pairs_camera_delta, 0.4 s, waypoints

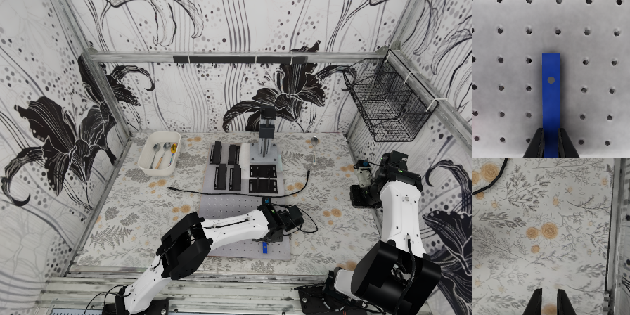R 400 145 781, 3 36 93, 100 3 -4, 12. L 103 277 863, 1 36 93, 100 2 -1, 14. Camera 869, -2 -65 -76

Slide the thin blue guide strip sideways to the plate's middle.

R: position x=+0 y=+0 z=+0 rotation rx=-0.1 ry=-0.1 rz=+0.0 grip=-1 | L: position x=-48 y=-29 z=-21 rotation rx=+1.4 ry=+1.8 rz=-0.7 grip=-5
